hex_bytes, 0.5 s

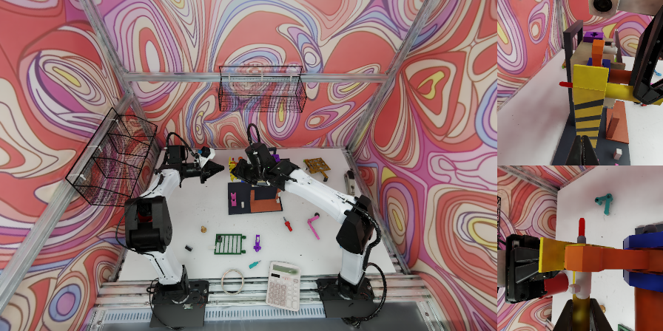R -49 636 494, -65 60 46, 70 71 6, 13. L -111 662 535, 93 23 28, 29 -1 -96, 0. Camera 890, 1 77 64, 100 -1 0

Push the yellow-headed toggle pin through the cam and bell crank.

8008008008017FD7FAFFF8F566B7FB7A881C802FFF
